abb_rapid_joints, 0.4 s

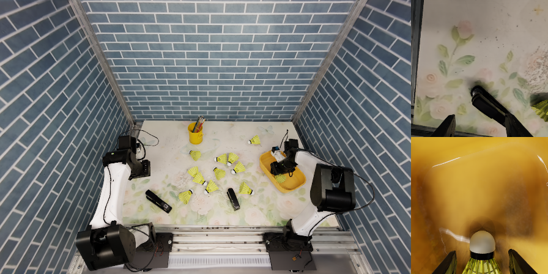R joints -8 99 60 -39 -4 -20, 337 -342 39, 21 5 -98, 21 -98 0, 52. L joints 10 70 67 -69 0 1, 247 348 189, 30 5 -95, 16 -99 0, 52. Camera -122 62 883, 64 0 -77, 0 -100 0
T_ROB_R: MoveAbsJ [-8.4,99.0,59.7,-38.6,-4.2,-20.1], vmax, fine, tool0;
T_ROB_R: g_MoveTo 52.3;
T_ROB_L: MoveAbsJ [9.6,70.2,66.9,-69.0,0.0,0.5], vmax, fine, tool0;
T_ROB_L: g_MoveTo 52.2;

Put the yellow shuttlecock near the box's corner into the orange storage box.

T_ROB_R: MoveAbsJ [-12.1,100.8,78.1,-56.9,-5.4,-21.8], vmax, fine, tool0;
T_ROB_R: g_MoveTo 53.2;
T_ROB_L: g_MoveTo 52.6;
